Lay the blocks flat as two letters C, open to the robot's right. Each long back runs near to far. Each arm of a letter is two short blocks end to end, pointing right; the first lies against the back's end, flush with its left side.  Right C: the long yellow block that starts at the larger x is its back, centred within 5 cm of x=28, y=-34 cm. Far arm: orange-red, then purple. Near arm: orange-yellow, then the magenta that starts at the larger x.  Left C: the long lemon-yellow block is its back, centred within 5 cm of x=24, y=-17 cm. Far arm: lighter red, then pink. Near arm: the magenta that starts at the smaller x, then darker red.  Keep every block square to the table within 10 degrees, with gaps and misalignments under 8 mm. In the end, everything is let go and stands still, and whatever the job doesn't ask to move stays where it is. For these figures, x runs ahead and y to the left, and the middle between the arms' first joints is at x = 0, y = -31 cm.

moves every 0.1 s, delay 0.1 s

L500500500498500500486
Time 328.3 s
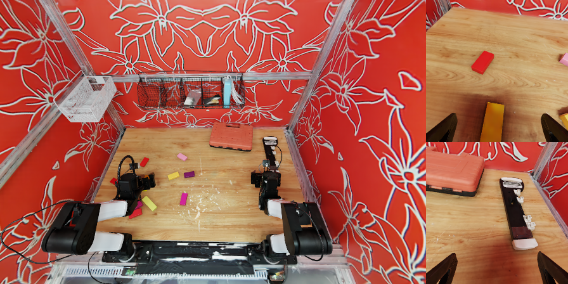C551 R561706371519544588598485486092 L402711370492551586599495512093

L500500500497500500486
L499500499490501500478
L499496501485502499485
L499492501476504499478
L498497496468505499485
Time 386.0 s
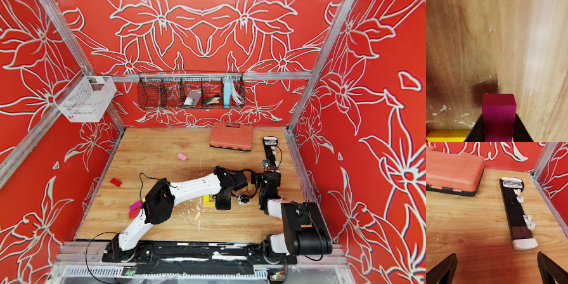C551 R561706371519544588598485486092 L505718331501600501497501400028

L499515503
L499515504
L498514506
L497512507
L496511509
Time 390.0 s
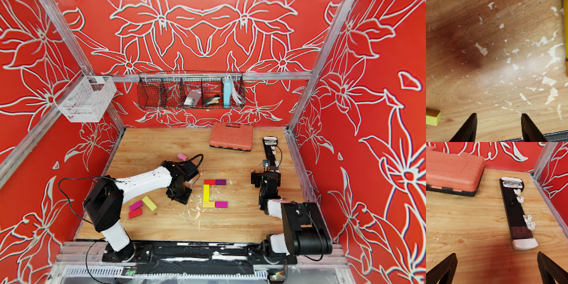C551 R561706371519544588598485486092 L451712335497600498597502474049

L441495501503443497500
L440498500503444498500
L440500500503444498500
L443502499503447498500
L446504499503450499500
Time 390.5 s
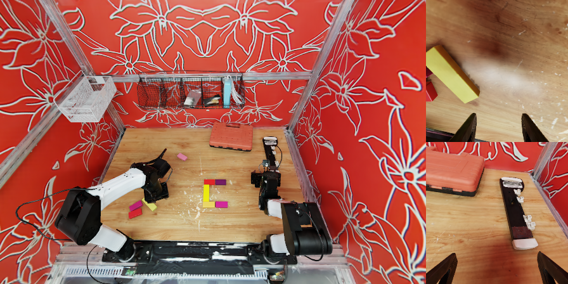C551 R561706371519544588598485486092 L423714336498600498586503551049

L460504499503461499500
L471504500503470499500
L486502500503482499500
L494500500503490499500
L499498499503495499500
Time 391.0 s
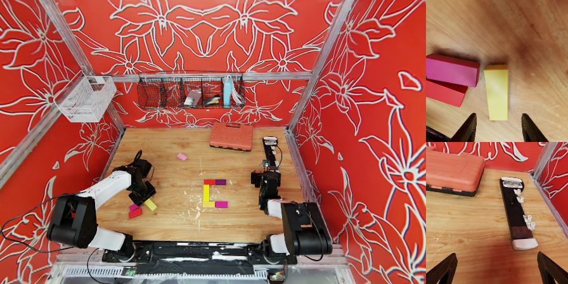C551 R561706371519544588598485486092 L414716337499600498568502574049

L500497499502497499500
L500497498502497500500
L500496497502497500500
L500496497502497500500
L500497497
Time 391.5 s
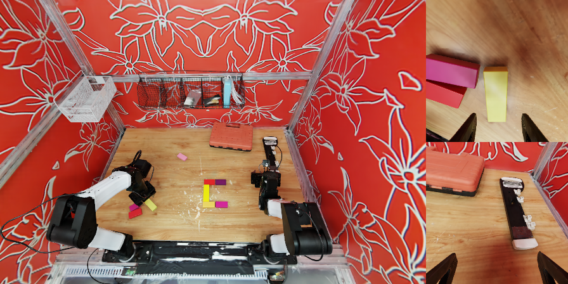C551 R561706371519544588598485486092 L414716337499600499566501575049

L500498498
hold
hold
hold
L499504501500501500500
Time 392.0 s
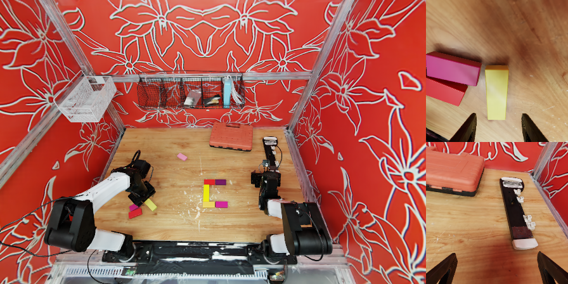C551 R561706371519544588598485486092 L414715337500600500565500576049

L499509503501502500500
L500516504
L500521505
L500523504
L500523503
L500517503500502500500
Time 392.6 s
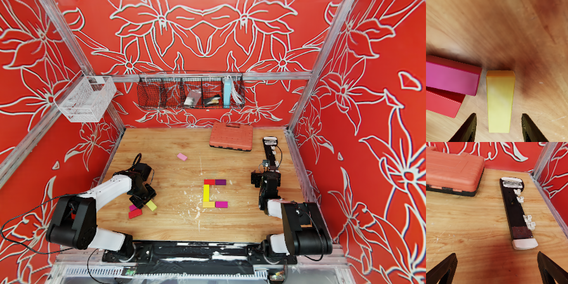C551 R561706371519544588598485486092 L413722335499600500565500576049

L500512503
L500507504
L500505502
L500504502
L500504501
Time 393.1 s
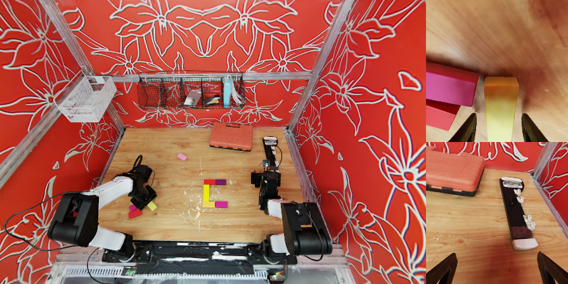C551 R561706371519544588598485486092 L413724336499600501565500576049

L500504501
L500504501
L500504501
L500502501
hold
hold
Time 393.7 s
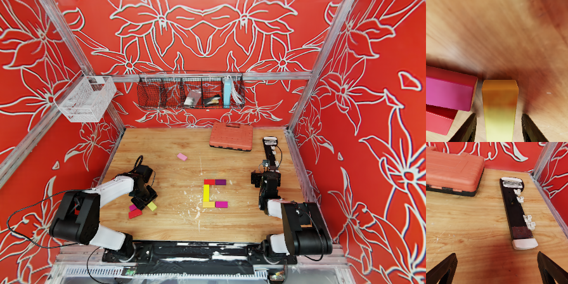C551 R561706371519544588598485486092 L413725336499600500566500575049

hold
L500499500499500500465
L500499500499500500465
L500498500500500500481
L500497500500500500488
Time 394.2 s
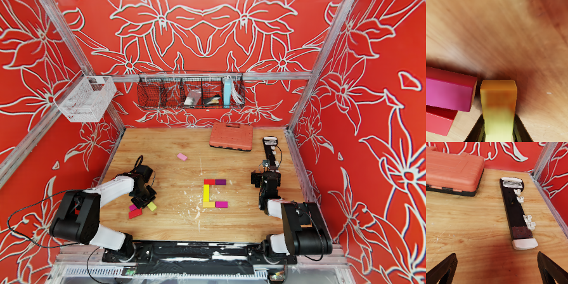C551 R561706371519544588598485486092 L413725336499600500566501575028

L500492500500499500488
L500487500500500500488
L500474501
L500462502
L500456501
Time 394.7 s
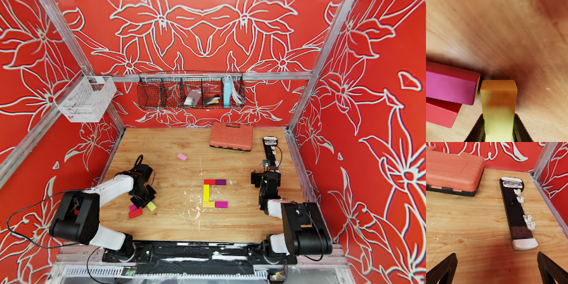C551 R561706371519544588598485486092 L413721337499600499566501575028

L499457498
L502470494499503500490
L506481494497506500490
L519489497498517501490
L531492503499526500490
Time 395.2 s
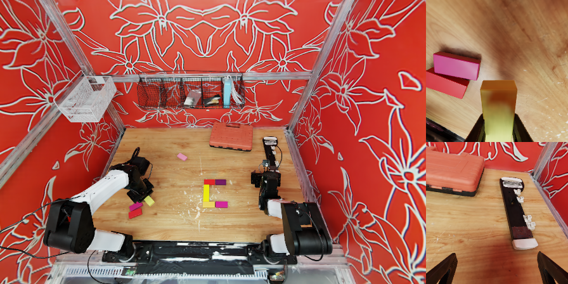C551 R561706371519544588598485486092 L415710337500600500570501572028

L543495508500537500490
L547497511500541500490
L550498512501544500490
L550499513501545500490
L542503512501538499490
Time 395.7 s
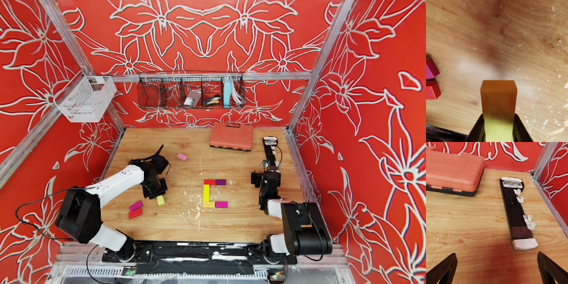C551 R561706371519544588598485486092 L433710340498600498596502527028

L534507511502532499490
L521510508502521499490
L513512507502513498490
L509511507503507498490
L507512504502504498490
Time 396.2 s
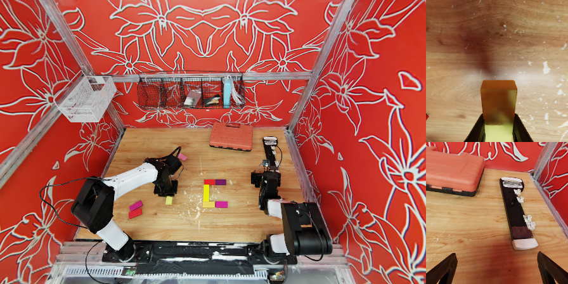C551 R561706371519544588598485486092 L441714342498600499600502500028

L505511501
L503510500
L503507500
L503505499
L503503499
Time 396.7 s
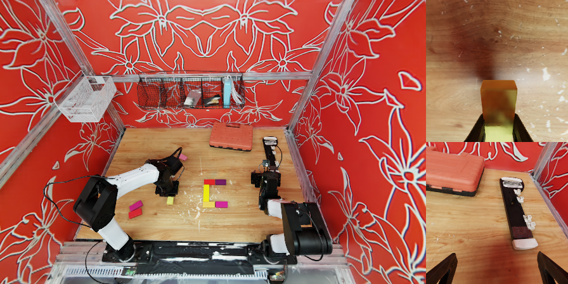C551 R561706371519544588598485486092 L441717343499600500600501499028

L502503498
L502503498
L502503498
L502502498
L502501498
L502501499
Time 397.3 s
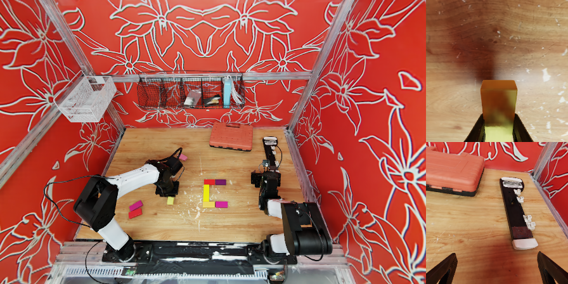C551 R561706371519544588598485486092 L442717343499600500600501499028

hold
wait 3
L500504500
L501508501501500500490
L501514501
L501517502
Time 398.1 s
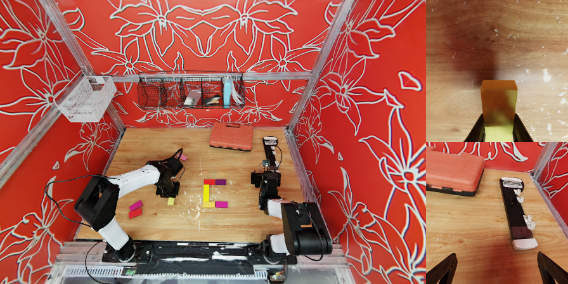C551 R561706371519544588598485486092 L442720342499600499600501498028

L501515502
L501511502
L501505503
L501501503
L501499503
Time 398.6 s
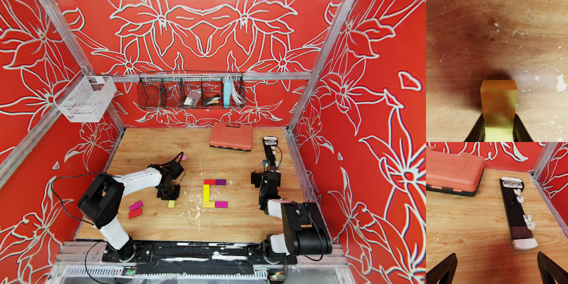C551 R561706371519544588598485486092 L442724342499600499600501498028

L500499502
hold
hold
L500499501500499500517
L500498501500499500517
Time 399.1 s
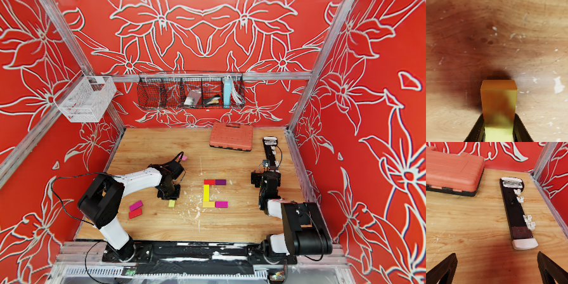C551 R561706371519544588598485486092 L442724342500600500600500498030

L500494501500499501514
L500489501
L500478502
L501467503
L500461503
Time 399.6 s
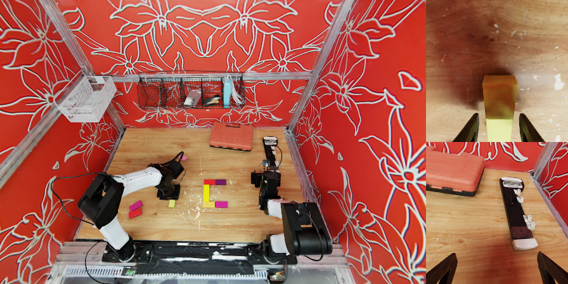C551 R561706371519544588598485486092 L442722342499600498600501498044

L497458501
L484468493501496500500
L472477487500493500500
L452487478500488501500
L437494471499484501500
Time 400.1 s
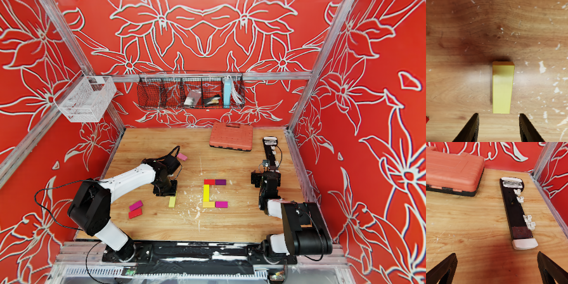C551 R561706371519544588598485486092 L437712340500600501600500504044

L430499467499482501500
L429500468500482501500
L433503470501484501513
L436504471500486501513
L451505477500492501520
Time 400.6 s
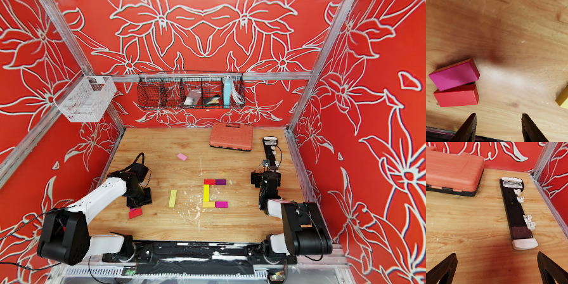C551 R561706371519544588598485486092 L406714327500600499593500536059

L464505483500496501514
L482503490500501501520
L491501496501503501514
L496499500502503501508
L497499500502502501500
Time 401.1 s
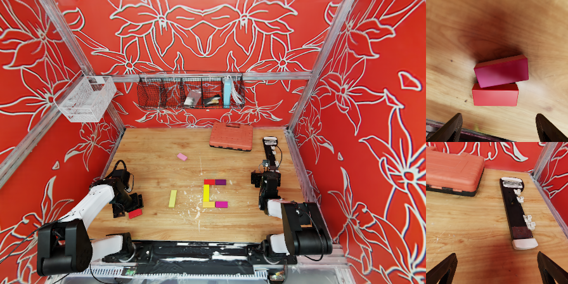C551 R561706371519544588598485486092 L400716324500600498593500538082

L497498501
L497498501
L497497501
L497497501
L497498501
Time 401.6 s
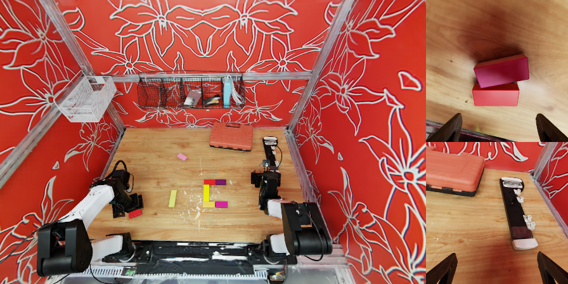C551 R561706371519544588598485486092 L399715324500600499593500537082

L498499500
hold
hold
hold
L499504503501500500500
L498508506502500501500
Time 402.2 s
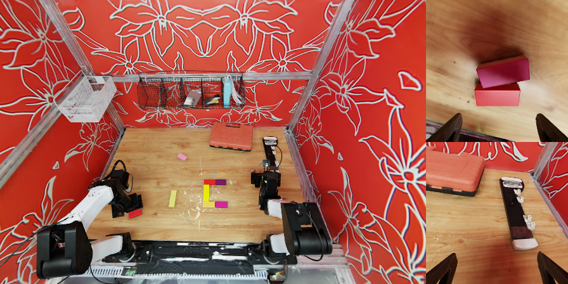C551 R561706371519544588598485486092 L399716324500600500593500537082

L498515506
L498521506
L499523503
L499521502
L499514502500500500500
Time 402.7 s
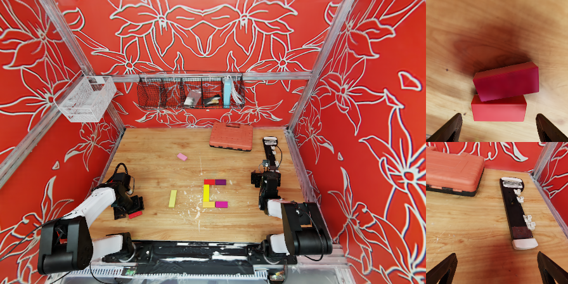C551 R561706371519544588598485486092 L398722323499600500593501537082

L500510502
L500506502
L500504501
L500503501
L500502500
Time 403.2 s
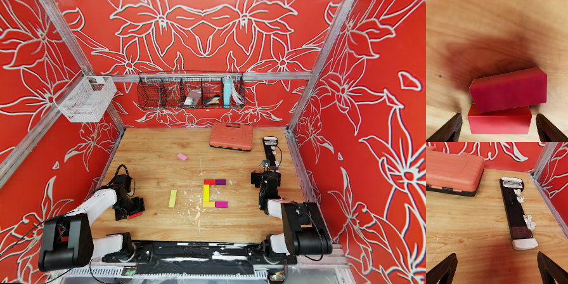C551 R561706371519544588598485486092 L398724324499600501593501537082

L501502500
L501502499
hold
hold
hold
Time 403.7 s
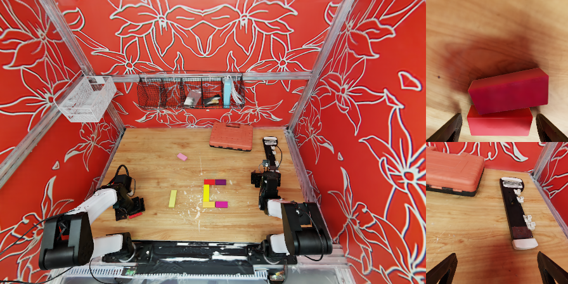C551 R561706371519544588598485486092 L398725324499600500593501537082

hold
hold
L500499501500500499464
L500499501500500499464
L500498501500500499480
L500498501500500499487
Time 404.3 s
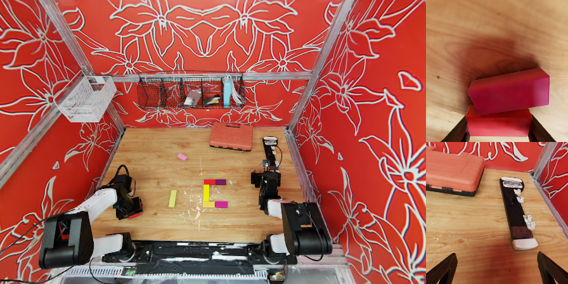C551 R561706371519544588598485486092 L398725324499600499593501537059

L500493501500500500487
L500487501500500500487
L500474502
L500462503
L500456502
L501458497
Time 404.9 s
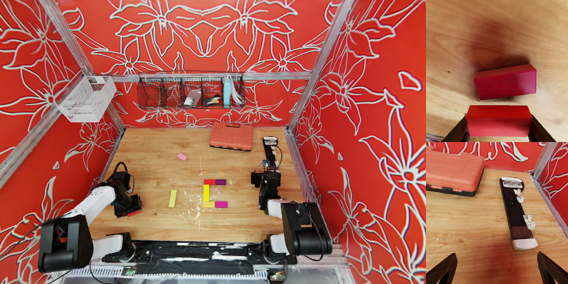C551 R561706371519544588598485486092 L398715326499600502593500537059

L506471496498501499490
L511482498497502499490
L525490511498505499490
L538493525499508499490
L550495539500510499490
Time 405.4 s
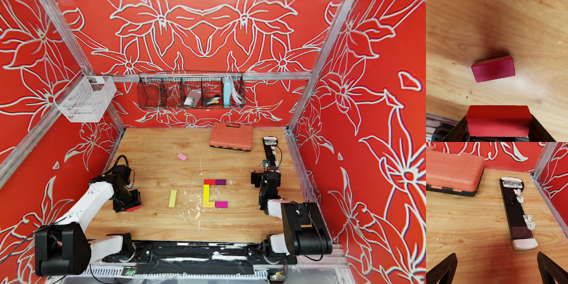C551 R561706371519544588598485486092 L407710329499600498596502526059

L556495548502510499490
L559494553503510499490
L560494555504510498490
L559496553503510498490
L558498550502510498490
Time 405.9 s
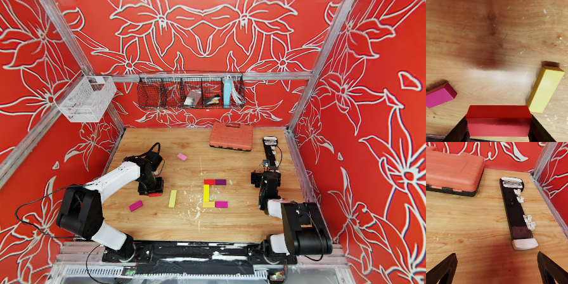C551 R561706371519544588598485486092 L428710347498600499600502508059

L549503540501508499490
L539507531501507499490
L523510516500504499490
L512512509
L506512505
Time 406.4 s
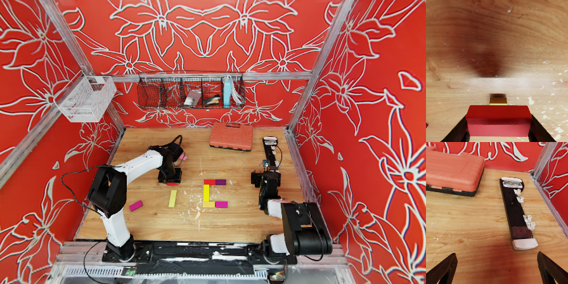C551 R561706371519544588598485486092 L443714358498600499600502498059

L504512504
L503511502
L502511500
L502508499
L502506499
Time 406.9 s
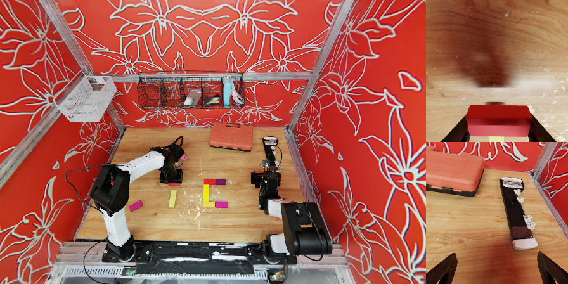C551 R561706371519544588598485486092 L443716360499600501600501498059

L501505498
L501504497
L500504497
L501502498
hold
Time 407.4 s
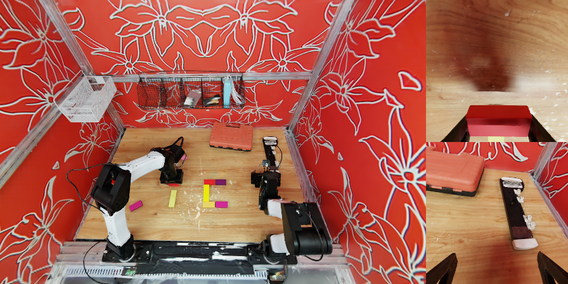C551 R561706371519544588598485486092 L443717360499600500600501498059

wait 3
L501503500
L502506501501499500490
L502511501
L501514501
L502513501
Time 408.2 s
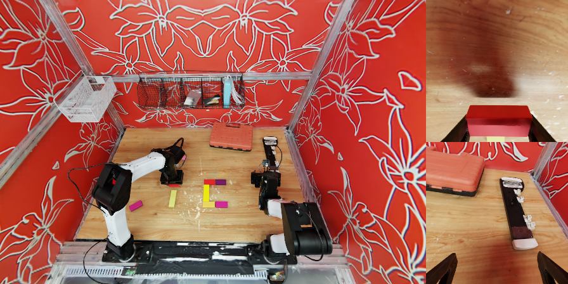C551 R561706371519544588598485486092 L443720359499600500600501498059

L503512500
L505508500
L506506499
L507503499
L507502498
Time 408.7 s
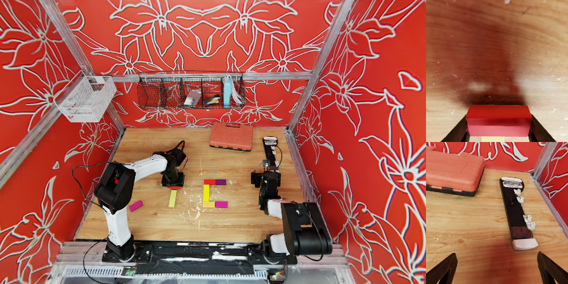C551 R561706371519544588598485486092 L444724358499600500600501498059

L505502498
L504501498
L502501498
hold
hold
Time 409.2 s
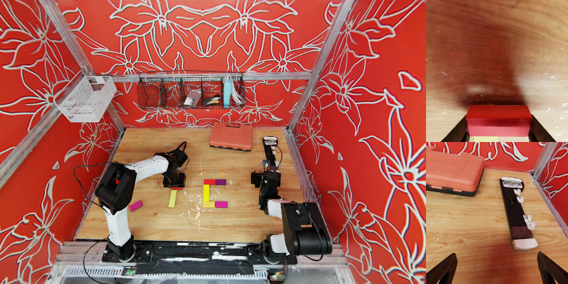C551 R561706371519544588598485486092 L446724358500600500600500498059

hold
hold
L501499500499500500517
L500499500499500500517
L500494500499500500514
L501489502
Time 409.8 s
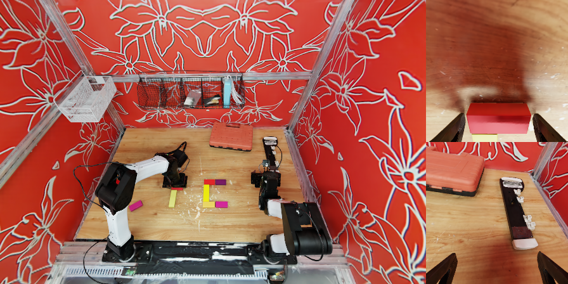C551 R561706371519544588598485486092 L446724357499600500600501499075

L501477502
L501467503
L500461503501501500500
L499458501501502500500
L498464507502510499500
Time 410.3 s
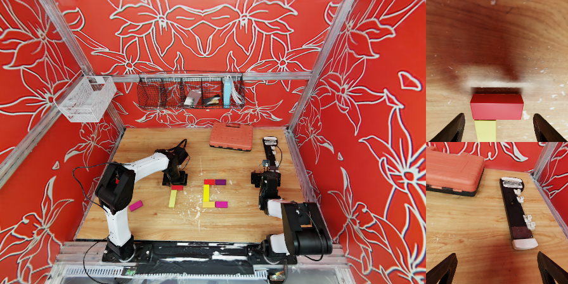C551 R561706371519544588598485486092 L447718358499600498600501499075

L498470513502518499500
L498478523502532500500
L497485532502543500500
L495493538500551502500
L493499537499556503500
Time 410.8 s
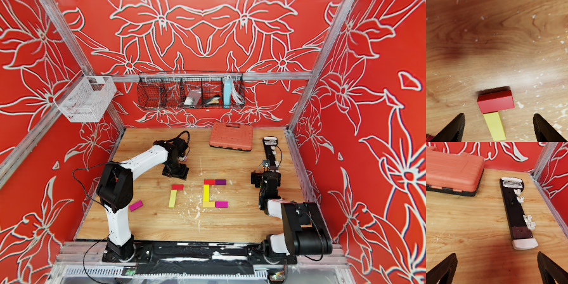C551 R561706371519544588598485486092 L448711368501600502594500466075

L493498537499559503492
L493495536500560502492
L494494537501560502486
L494495537501561503491
L493497536503561503486
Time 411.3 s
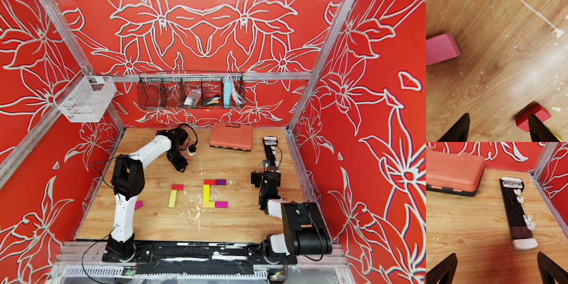C551 R561706371519544588598485486092 L448711385501600503552502414060

L493499536504561503491
L492501535506561504495
L493502538507561504500
L493504537508558505500
L494505536508556506500
